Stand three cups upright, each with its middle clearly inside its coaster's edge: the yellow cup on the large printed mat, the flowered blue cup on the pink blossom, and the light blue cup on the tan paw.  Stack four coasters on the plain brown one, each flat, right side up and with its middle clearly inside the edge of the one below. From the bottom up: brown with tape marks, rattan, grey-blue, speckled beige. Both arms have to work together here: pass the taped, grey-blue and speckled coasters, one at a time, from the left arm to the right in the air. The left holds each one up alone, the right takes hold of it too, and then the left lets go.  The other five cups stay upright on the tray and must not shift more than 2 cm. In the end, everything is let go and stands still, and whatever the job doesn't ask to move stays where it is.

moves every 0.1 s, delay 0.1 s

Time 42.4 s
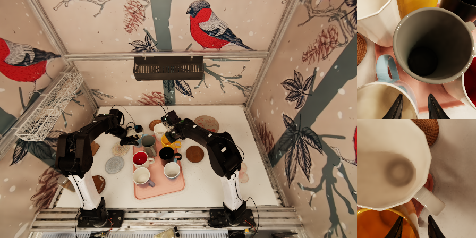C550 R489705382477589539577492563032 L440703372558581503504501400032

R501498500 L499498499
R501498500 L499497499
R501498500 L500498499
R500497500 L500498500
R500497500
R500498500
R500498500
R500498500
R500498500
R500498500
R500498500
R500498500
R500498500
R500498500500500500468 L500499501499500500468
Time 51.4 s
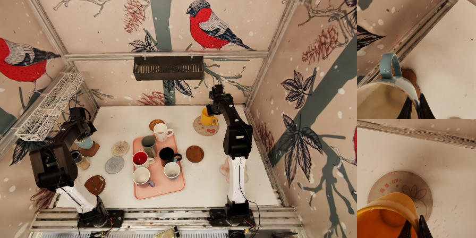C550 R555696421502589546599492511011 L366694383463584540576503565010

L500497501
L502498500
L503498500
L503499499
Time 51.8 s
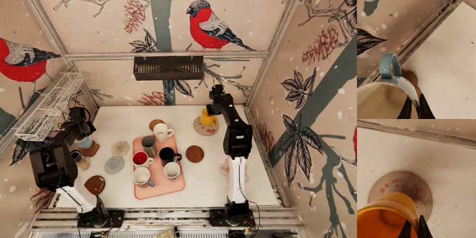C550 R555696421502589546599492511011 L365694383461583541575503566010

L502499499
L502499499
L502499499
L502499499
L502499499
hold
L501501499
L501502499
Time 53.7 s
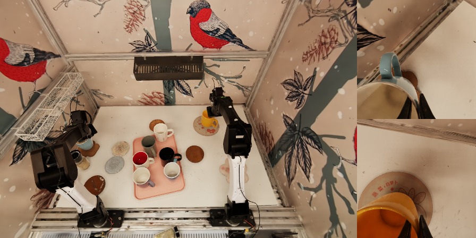C550 R556702422503589545599491511011 L365698383460581542575502566010

R500505501 L500514502
R500504501 L500513502
R500504501501500501520 L501514502498500498521
R500504500501500501520 L501514502497500498521
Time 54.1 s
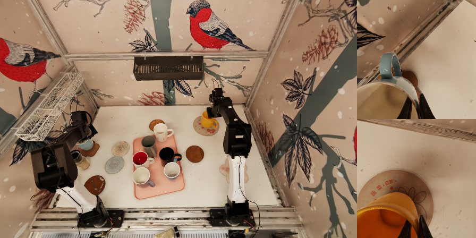C550 R556703422503589545599491511012 L365698383460581543575502566011

R500503500500500501516 L501513501497500498517
R500505495 L502515498496501498500
R500503494 L502511496496500498500
R500503494 L502506497497500498500
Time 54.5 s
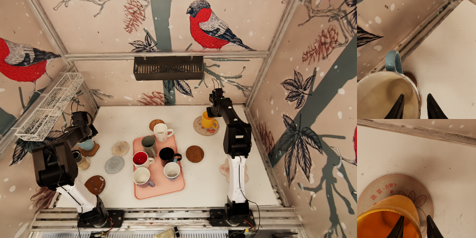C550 R556703424502588547599492511029 L365700384460581543575502566029

R500503495 L503505497
R501502495 L502505497
R501501496 L502504497
R500501496 L502503497
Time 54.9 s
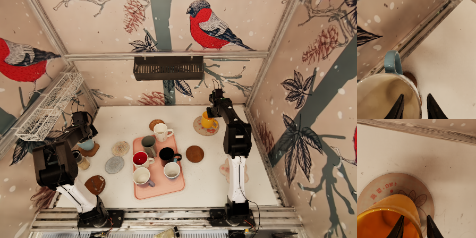C550 R556704423502589546599492511029 L365701384460581542575502566029

R500495492496500500500 L504497493496501498500
R500488489495500500500 L505491489494501498500
R500477490496500500500 L505481488495500498500
R500467495 L504472489497500499500
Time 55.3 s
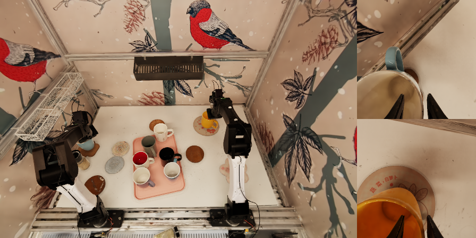C550 R556704420502591541599492512029 L365701382462584538575504566029

R500457495502500500500 L509460487
R501453491503500500500 L514448486503501501500
R495458484503498500500 L519450485504504501540
R489458480504496500500 L522459484503507500540
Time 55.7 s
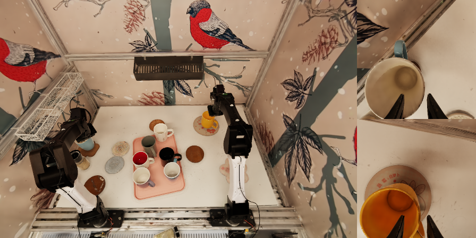C550 R556696418502591541599493512029 L368693378463586535576506565038

R480466473503494499500 L523478482499509499540
R474480466500492499500 L523492480495511499524
R467492464498490498500 L523498479493513499515
R466495466498489498500 L525503475491515499500
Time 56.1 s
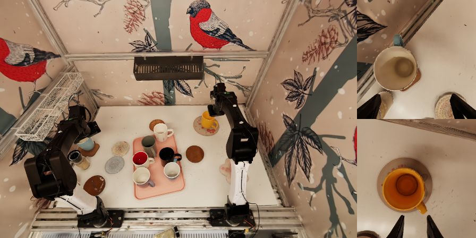C550 R553688409500591540598493516029 L374687374467588536580506560091

R468494469499489498500 L526504472490516499500
R470491471500489498500 L527504471490516498500
R479489482502492499500 L520501479493512499500
R478490481502492498500 L520502479493512499500
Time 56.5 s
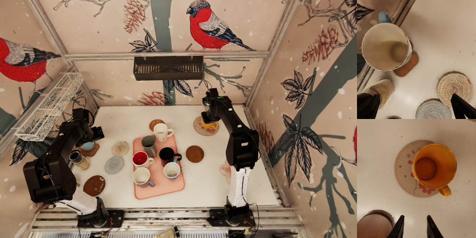C550 R543689397498594535596493527029 L381690367474592530587509548092

R477492476501492498500 L522504477492513499500
R473495469499491498500 L526506472491515498500
R477493478500493498500 L519503478494512498500
R479492478500493498500 L519503477493512498500
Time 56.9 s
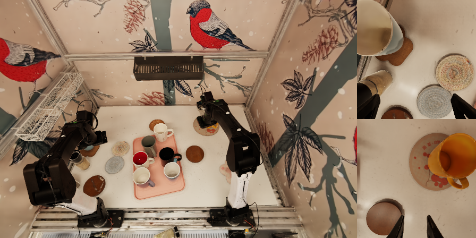C550 R535688389495595532593493535029 L387692361479595524592511537092

R479495473499493498500 L520504476492513498500
R476497464497491497500 L525507472490515498500
R480496472498493498500 L519504477493512498500
R480495473498493498500 L516505476493512498500
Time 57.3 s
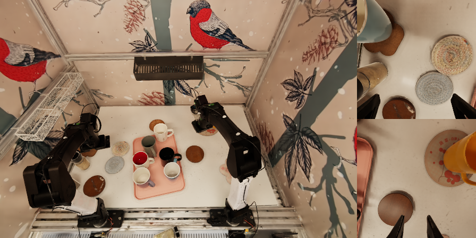C550 R528688381493595530590493543029 L393694356484597518596511526092

R481497471498494497500 L515507475492512498500
R478499464496493497500 L518510472490514498500
R482498471497494497500 L514507478492512498500
R482498472497494498500 L509509478492512498500
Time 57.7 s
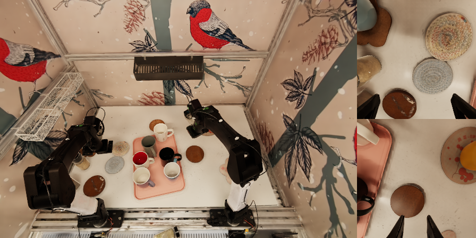C550 R521687372492596526586493551029 L397696350487599511598511515092

R482499470497495497500 L505512477491513497500
R478500463496493497500 L505517473489515497500
R483499471497495497500 L504513478492512498500
R484498471497495497500 L499516479491512497500
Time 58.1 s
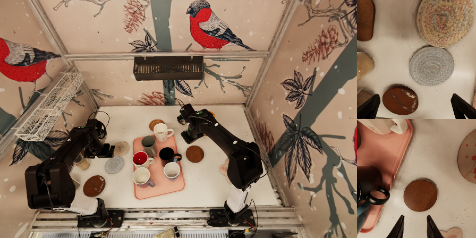C550 R513687363491597522581494558029 L399700345490599504600510502092

R483499469497495497500 L494519479490513497500
R479500463496494497500 L491524476488514497500
R484499470497495497500 L493520479490512497500
R485499471497495497500 L493520481491512497500
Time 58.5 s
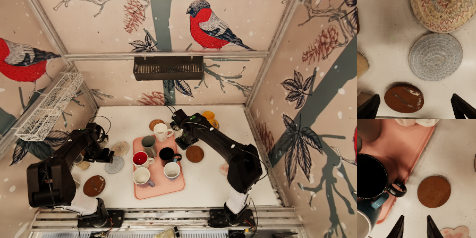C550 R506687354491598518576495565029 L397705341492600496599507491092

R484499469496495497500 L490520483491513497500
R480500463496493497500 L488525480490514497500
R484499469497495497500 L491520484492511497500
R485499470497495497500 L493515486494509498500
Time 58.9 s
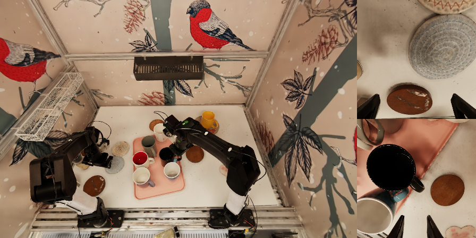C550 R499688345491599515571496570029 L394711337494599488598503481092

R485499469496495497500 L494510489495508499500
R480499464495494497500 L494511488495507499500
R483499471497495497500 L495510487495506499500
R484498475497496498500 L496508488496504500500
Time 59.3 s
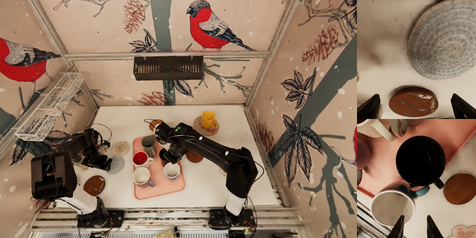C550 R494688336492599511565497576029 L392713336495599485597501474092

R485499480497497498500 L497505490497503500500
R484499480497496498500 L498504491497502500500
R484501480496496498500 L498504490497501500500
R487504482496497497500 L498504490497501500500
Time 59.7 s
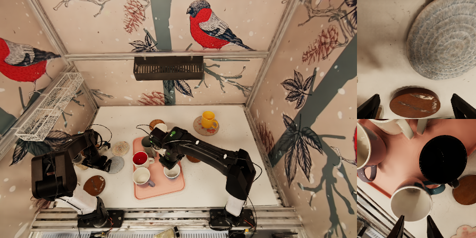C550 R489687329492599509562498579029 L392714335495599485596500472092

R491504487497498497500 L498503492
R492503490497499497500 L498501495
R491502491498499497500 L499500498
R491503491498498497500 L500500498
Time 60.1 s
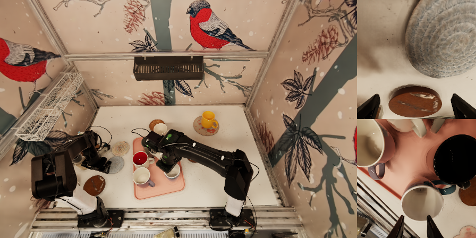C550 R487687326492599507560499580029 L392715333495598483596500471092

R491504489498498497500
R492504489498498497500
R493503491498499497500
R495503494498499498500
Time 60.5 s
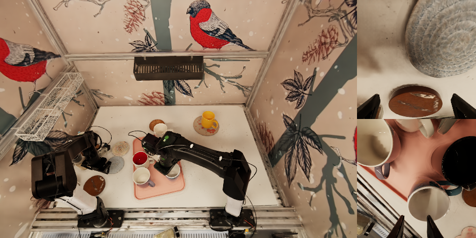C550 R485687323493600506558499582029 L391715333495598483596500471092

R496503497498500498500
R497503497
R497503498
R497503498
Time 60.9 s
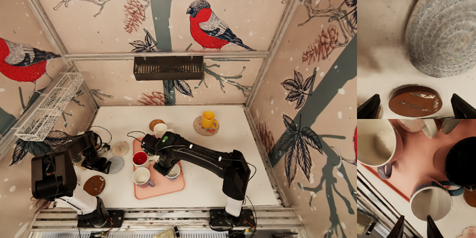C550 R484687323492600506558500582029 L391715333495598483596500471092

R498503498
R499502498
hold
hold
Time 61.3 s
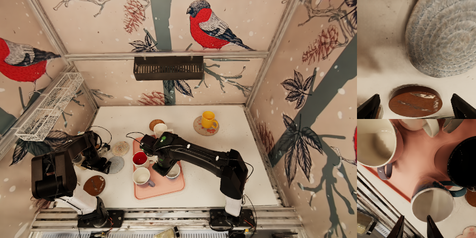C550 R484688322494600504558500582029 L391715333495598483596500471092

hold
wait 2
R496507499501499502500 L497502496500497500500
R491514498502498504500 L494504491500494500500
R492522497502498504500 L492508488500491500500
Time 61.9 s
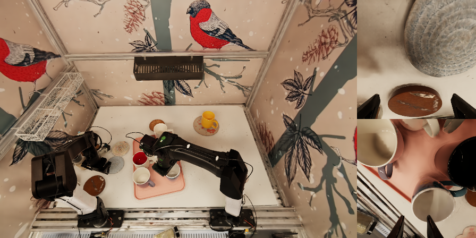C550 R483688322494600504558500582029 L391715332496598481596499472092

R495526496502498503500 L490510489502489501500
R496517499502499503500 L492506497504492502500
R495513502502499504500 L494506503505495502500
R496511503502500504500 L496505507505497502500
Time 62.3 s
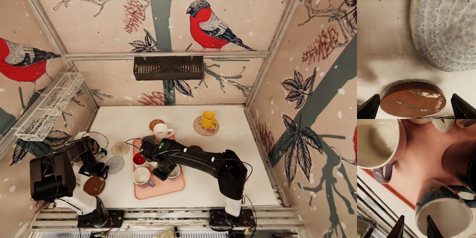C550 R483696320494600504556500583029 L390719326498597478598498480092

R498515502502500503500 L496506506504498502500
R501513501 L497506505504498501500
R502510500501500501500 L496506505503498501500
R503508500 L496506505503498501500
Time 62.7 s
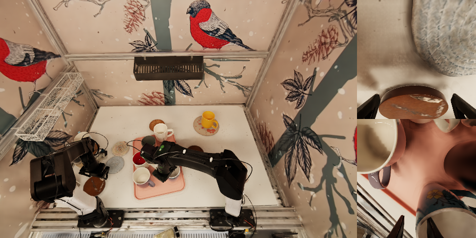C550 R482700320494600504556500583029 L389720326497598479598498480092

R504508500500500500500 L497506505503498501500
R506509499 L497507504503498501500
R505508499 L498507504
R504506500 L497505505
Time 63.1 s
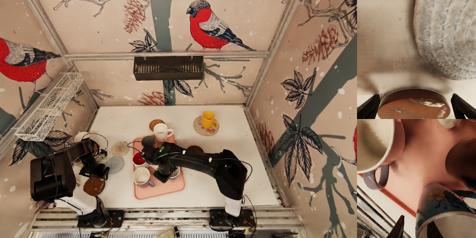C550 R483702320495600504556500583029 L389722326497598480598499481092

R503503501 L497503505
R501501501 L498502505
R502501501 L498502504
R502501501 L498502504
